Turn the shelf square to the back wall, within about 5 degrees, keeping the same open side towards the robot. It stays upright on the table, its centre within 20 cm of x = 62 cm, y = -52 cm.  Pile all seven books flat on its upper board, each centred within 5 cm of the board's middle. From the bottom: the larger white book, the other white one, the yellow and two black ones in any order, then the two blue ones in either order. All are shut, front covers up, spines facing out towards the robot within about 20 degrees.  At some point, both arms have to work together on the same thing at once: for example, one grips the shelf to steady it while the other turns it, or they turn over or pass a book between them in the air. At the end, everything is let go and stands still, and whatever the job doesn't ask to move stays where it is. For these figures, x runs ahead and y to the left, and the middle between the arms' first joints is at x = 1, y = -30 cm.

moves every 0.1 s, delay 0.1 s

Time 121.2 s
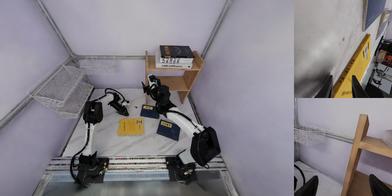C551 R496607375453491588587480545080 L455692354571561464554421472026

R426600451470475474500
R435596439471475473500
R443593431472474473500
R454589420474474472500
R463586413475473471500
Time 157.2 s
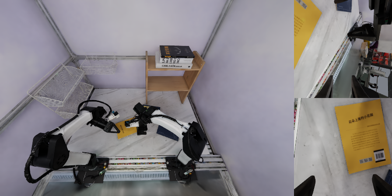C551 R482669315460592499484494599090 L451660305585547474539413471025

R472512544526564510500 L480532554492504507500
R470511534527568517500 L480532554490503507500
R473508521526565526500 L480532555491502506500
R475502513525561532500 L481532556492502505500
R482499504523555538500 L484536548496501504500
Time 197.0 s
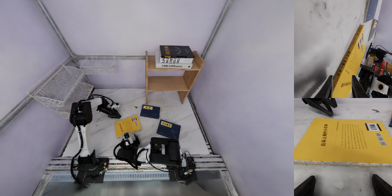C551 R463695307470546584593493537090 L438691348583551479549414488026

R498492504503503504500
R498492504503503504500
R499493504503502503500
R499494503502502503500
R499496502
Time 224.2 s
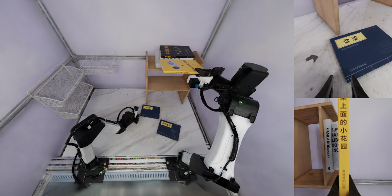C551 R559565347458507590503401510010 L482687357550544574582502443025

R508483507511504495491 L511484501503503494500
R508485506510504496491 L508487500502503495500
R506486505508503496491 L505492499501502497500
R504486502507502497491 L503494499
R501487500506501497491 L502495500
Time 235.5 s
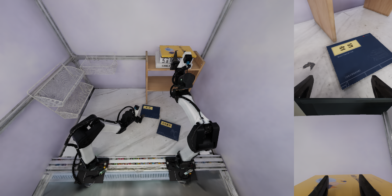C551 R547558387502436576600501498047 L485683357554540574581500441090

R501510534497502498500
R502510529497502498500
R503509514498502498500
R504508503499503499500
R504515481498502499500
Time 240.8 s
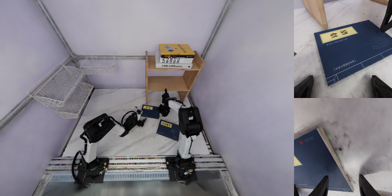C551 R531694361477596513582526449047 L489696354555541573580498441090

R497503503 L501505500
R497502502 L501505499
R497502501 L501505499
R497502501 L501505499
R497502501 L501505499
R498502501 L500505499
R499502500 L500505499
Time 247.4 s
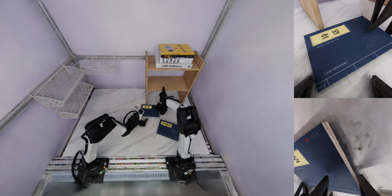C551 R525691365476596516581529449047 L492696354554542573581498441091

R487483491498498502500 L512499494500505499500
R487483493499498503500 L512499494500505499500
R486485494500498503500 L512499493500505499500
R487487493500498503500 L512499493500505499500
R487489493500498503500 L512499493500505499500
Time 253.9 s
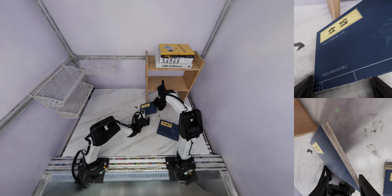C551 R519671365473594520580534451047 L494696355524544587596500474091

R495507486495498499500 L501504504502488500500
R495508486495498499500 L501504504502488500500
R496507486495499499500 L503503504502489500500
R496507487495499499500 L505502505502490500500
R496507487495499499500 L511500505503494499500
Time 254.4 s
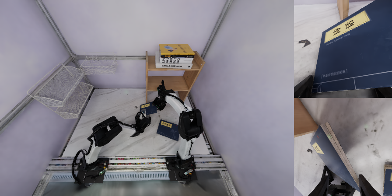C551 R518671365472594520580534451047 L494696356512543589599500487091

R496507487495499499500 L516497505504498497500
R496507487495499499500 L516497504504500498500
R496507486495499499500 L516497504504502497500
R496508486495499499500 L516497503503502497500
R496508486495499499500 L516497503503503497500
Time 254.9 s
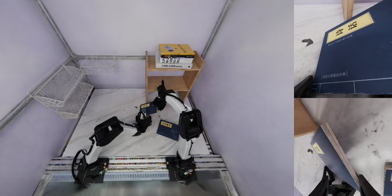C551 R518671365472594520580534451047 L494696357506543590600500493091

R496508486495499499500 L516497503503503498500
R496508486495499499500 L516497503503503498500
R496508486495499499500 L516497503503503498500
R496508485495499499500 L516497503503503497500
R497508485495499499500 L516497503503503498500
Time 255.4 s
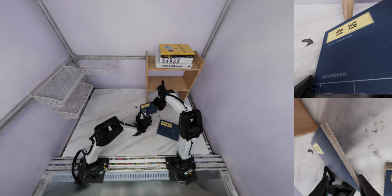C551 R518671365472594521580534451047 L494696357506543590600500493091

R497508485495499499500 L516497503503503497500
R497508485494499499500 L516497503503503497500
R497508485494499499500 L516497503504503497500
R497508485494499499500 L516497503504503498500
R496509487495498499500 L516497503504503497500
R496509488495498499500 L516497503503503497500
R497511490496498499500 L516497503503503497500
R498513492496498499500 L516497503504503497500
R499516493496498499500 L516497503504503498500
R500518493496498499500 L516497503503503498500
R501521493496498499500 L516497503503503497500
R502525493496498499500 L517497503503504497500
R504528491495498499500 L517497503503504498500
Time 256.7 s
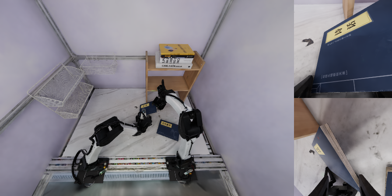C551 R518671366472593522580536452047 L494696357506543590600500494091

R504529490494498499500 L517497503503504498500
R503529488494498499500 L516498502503504498500
R503529487493498499500 L515498502503504498500
R504530486493498499500 L514499502502503498500
R503529486492498499500 L512499501502503499500
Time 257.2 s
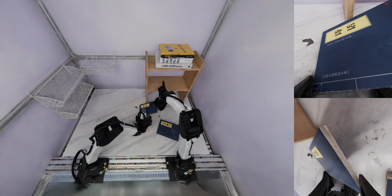C551 R520674368472593524580537452047 L494696357506543590600500494091

R504530485492498499500 L511499501502503499500
R504530484492498499500 L510500501
R504531484491498499500 L508500501501502500500
R504530483491498499500 L507500500
R505530483491497499500 L506500500
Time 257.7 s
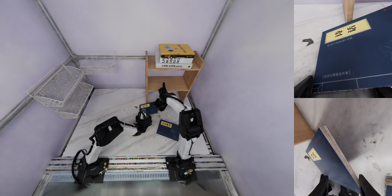C551 R521678368472593525580537452047 L494696357506543590600500494091

R505530483491497499500 L505500500
R506531482491497499500 L505500500
R508532481490498498500 L505499500
R510533478489498498500 L505499500
R512534475488498497500 L505499501
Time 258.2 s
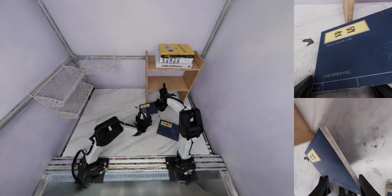C551 R522680369470592527580539455047 L494696357505543590600500494091

R516534472486498496500 L505499500
R520534468485498495500 L505499501
R524530462483499494500 L505499501
R527528457481500493500 L505499501
R529515461484503492500 L504499501
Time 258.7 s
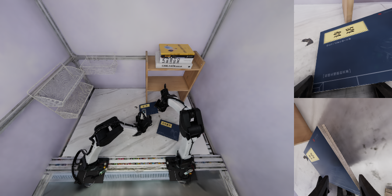C551 R523682368467591526580542456047 L494696357506543590600500493091

R529503466487506492500 L502499502
R530485492503517493500 L500499503
R532470516518528494500 L498499504
R531456524535543501500 L497499505
R530447527547554507500 L495499506
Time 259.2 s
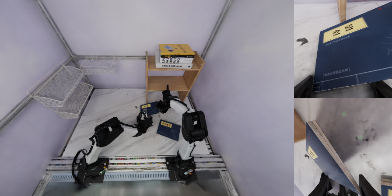C551 R525677366467589532573546449047 L497696355510543590599500489091

R526451511550558518500 L493499507501496501500
R522451504551558528500 L492500506501496501500
R516462496545551537500 L493499506501496501500
R509469490540544542500 L493499506501497501500
R505488480528531536500 L495499505
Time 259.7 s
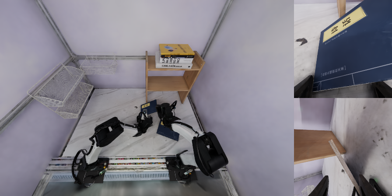C551 R524666361479549584528586457047 L496696356509544590599500490091

R503506468517520529500 L499499502
R509531471504512511500 L503499499
R523543483497511495500
R532544494493512487500
R537544495491513484500 L496500501
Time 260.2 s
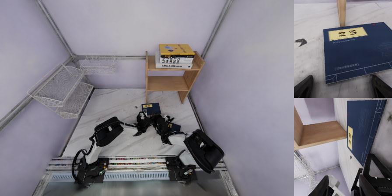C551 R514673349470534589503594465046 L496696356510544589599500489090

R538543494490513483500 L497499501
R539542493490513483500 L497500502
R539542493489513483500 L497500501
R538542492489513483500 L497500501
R538542492489513483500 L497499501
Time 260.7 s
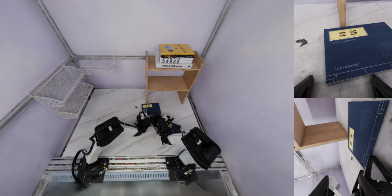C551 R514673349470532590502594467046 L496696356510544590599500489090

R538542492489513483500 L497500501
R537541492488512484500 L497500501
R534539492488511485500 L497500501
R533539492488511485500 L497500501
R532539492488511485500 L498500501
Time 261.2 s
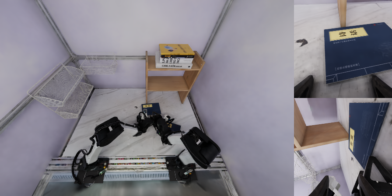C551 R515674349471531590503595468046 L496696356509543590599500490090

R530537492488511486500 L498500500
R516502504499509495500
R504478514508506501500
R499473515510504504500
R497475513509503505500
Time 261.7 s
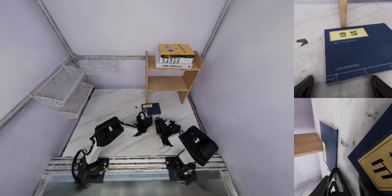C551 R524689344485552584516585451046 L496696357509543590600499490090

R496480510507501505500
R496486506505500504500
R497492503503500503500
R497496501
R498498500
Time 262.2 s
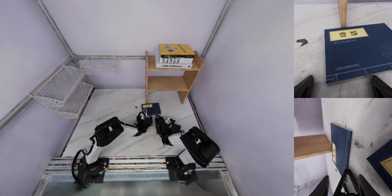C551 R523684347485545588513589456046 L496696357509543590600499490090

hold
hold
hold
L504500497498507504500
L510499494496515508500
L518495489494526512500
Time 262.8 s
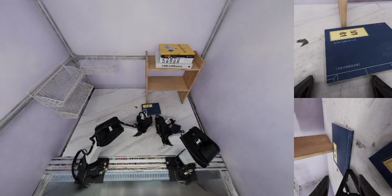C551 R523684347485545588512589457046 L496696356509543590599501489090

L524492483492537516500
L524494480491549520500
L522496478490558523500
L512499479489560523500
L504503478487560523500
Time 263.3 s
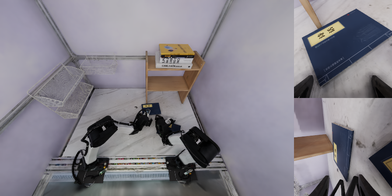C551 R523684347485544588512589457046 L500694354539557572580517443090

L499506479487555521500
L497508480487551520500
L499509483487547519500
L499510484487544518500
L505505497491536514500
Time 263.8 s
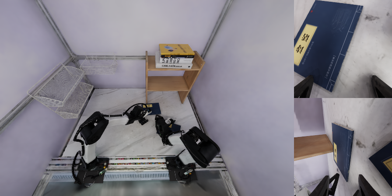C551 R523684347485544588512589457046 L497693354553574541540522411090

L511500508494530509500
L512495517500517503500
L513491525504506498500
L511493519504500495500
L511496517504499494500
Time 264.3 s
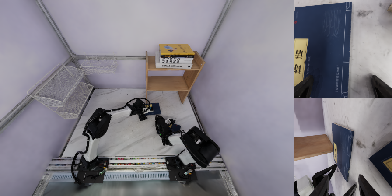C551 R523684347485544588512589457046 L499694360553581526516521403090

L508498512503499495500
L506501510502499497500
L505501508
L504501507
L504501507
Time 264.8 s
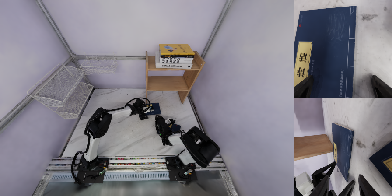C551 R523684347485545588512589457046 L500693361555579528517522404090

L504501507
L504501507
L504501507
L503501506
L502501503
L501501502
L501502501
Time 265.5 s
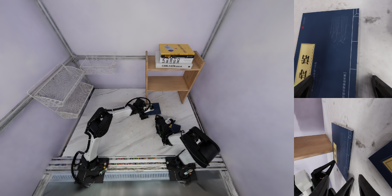C551 R523684347485545588512589457046 L501693363556578529518523404090

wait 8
L499502499
L499501499
L498501499
L498502499499501501500
L497502502
L497502506498502501500
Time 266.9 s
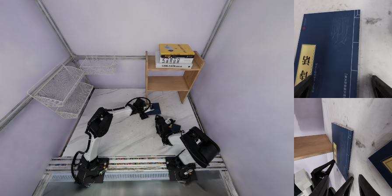C551 R523684347485545588512589457046 L502693363556577529518522404090

L496502509
L495502511
L493501511
L493501513
L494500512501500502500
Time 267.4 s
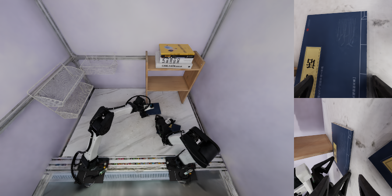C551 R523684347485545588512589457046 L502694367558577526517520404090

L494498512502499502500
L494498509502499502500
L495498509503499502500
L495498509503499502500
L495498508504499501500
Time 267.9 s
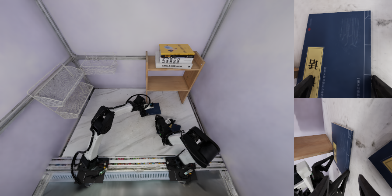C551 R523684347485545588512589457046 L502694369558578525517519403090

L495498508504499501500
L495498508504499501500
L495498508504499501500
L495498508504499501500
L495498508503498501500
L495498508503498501500
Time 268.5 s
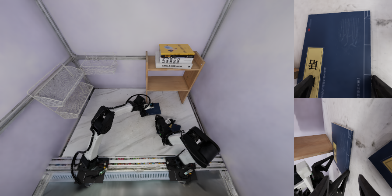C551 R523684347485545588512589457046 L502694369558578525516519403090

L495498507503498501500
L495498507503498501500
L495498507503498501500
L495498507503498501500
L495498507503498501500
L495498507503498501500
L495498507502498501500
L495499507502498501500
L494499508502498501500
L495499509502498501500
L495499511502498501500
L495499512502498501500
L495498512502497501500
L494497512502497502500
L494496511501497502500
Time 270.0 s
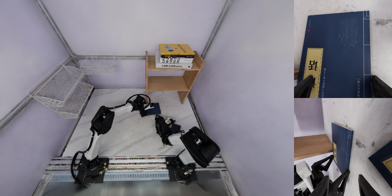C551 R523684347485545588512589457046 L502694369558578524514519403090

L494494512502497502500
L494491512502497501500
L494490512503497501500
L494489512503497501500
L494488511502496501500
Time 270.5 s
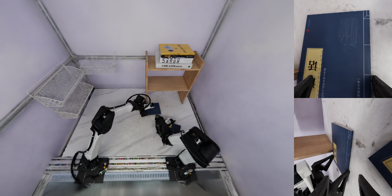C551 R523684347485545588512589457046 L502694369557578523514519403090

L494486511502496501500
L494484512502496500500
L496481512503496500500
L498479513504497499500
L499478514505497498500
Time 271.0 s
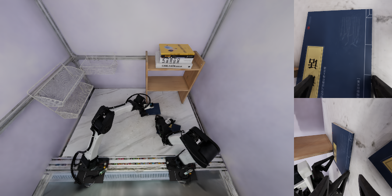C551 R523684347485545588512589457046 L501694369556580523514518403090

L500478514505497497500
L501478514505497497500
L501477514505497497500
L501478514505497497500
L501477514505497497500
L502478514505497497500
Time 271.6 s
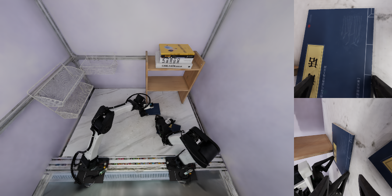C551 R523684347485545588512589457046 L500694369554581522514517403090

L504478514506498496500
L505479514506498495500
L505480513506498495500
L506481512506498495500
L506483510505499495500
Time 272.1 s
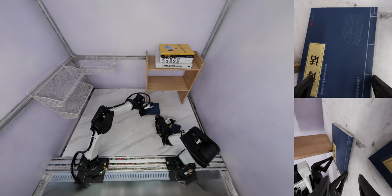C551 R523684347485545588512589457046 L499693370553581523515518403091

L506484508505500496500
L507485506504500496500
L507486505504500496500
L506487504503500496500
L505489502503501497500
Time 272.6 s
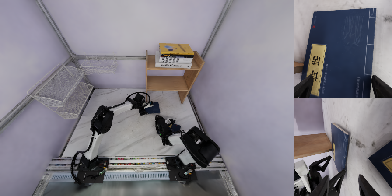C551 R523684347485545588512589457046 L500691372554580526517520403091

L504491501
L503492499
L502494498
L501494498
L501495497
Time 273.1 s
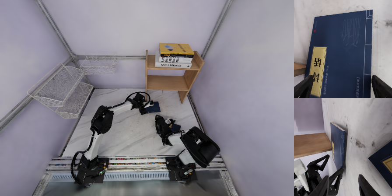C551 R523684347485545588512589457046 L501690373556578528517522404091

L501497497
L500500497
L500503496
L499505496
L499505496
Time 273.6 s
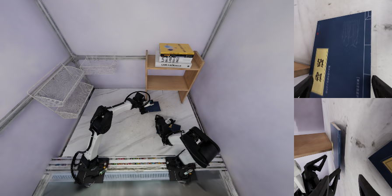C551 R523684347485545588512589457046 L501688373557577529517523404091

L500505496
L500505496
R494490508506497503500 L499505496
R489479515512494506500 L499505496
R488481524515493506500 L499505497
R491487529514494505500 L499505497
R495500531510496502500 L500505497
R498506530507497501500 L500505497
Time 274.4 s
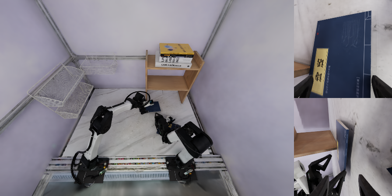C551 R522683353480537591510593464046 L501688373557577529517523404091

R500512527502498500500 L499505497
R501517524498500499500 L499505497
R498514523498500499500 L499505497
R497514522497500498500 L500504497
R497512522497500498500 L499505497
